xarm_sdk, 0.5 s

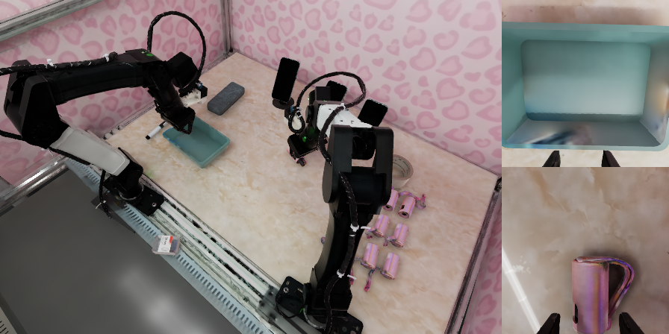R 379 -58 52, 16 31 -94, 88 -48 -1, 40. L 220 262 114, 18 -3 -98, -15 -99 0, 28. Camera -169 -224 733, 49 31 -81, 53 -84 0
right.set_servo_cartesian([379.4, -58.2, 51.9, -179.5, -20.5, 61.1])
right.set_gripper_position(372)
left.set_servo_cartesian([220.3, 261.6, 113.9, 180.0, -10.7, -8.4])
left.set_gripper_position(260)

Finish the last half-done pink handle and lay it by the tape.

right.set_servo_cartesian([387.0, -47.9, 28.8, -179.7, -20.8, 60.2])
right.set_gripper_position(365)
left.set_servo_cartesian([220.5, 261.6, 113.8, 180.0, -10.7, -8.4])
left.set_gripper_position(270)
